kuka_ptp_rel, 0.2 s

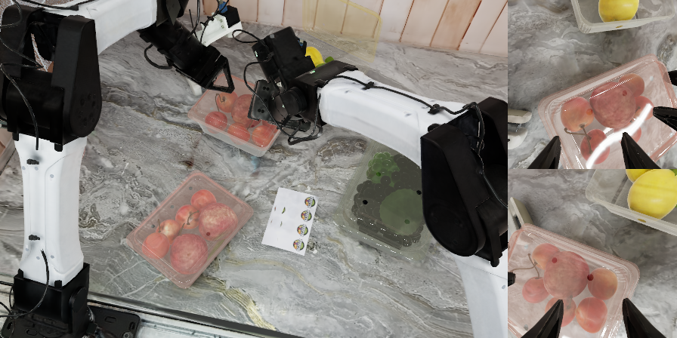R joints 44 129 102 -28 10 39, 431 69 81, 52 27 -81, 10 -96 -26, 59. L joints -5 126 103 -53 30 26, 470 182 92, 18 -50 -84, -60 -74 31, 56. Camera -111 6 720, 53 10 -84, 19 -98 1

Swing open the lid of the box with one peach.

R: PTP_REL {A1 0.78, A2 -1.13, A3 -1.67, A4 1.28, A5 3.12, A6 -0.85}
R: GRIP(58.3)
L: PTP_REL {A1 0.35, A2 -2.76, A3 -4.38, A4 4.90, A5 -0.14, A6 0.02}
L: GRIP(56.1)
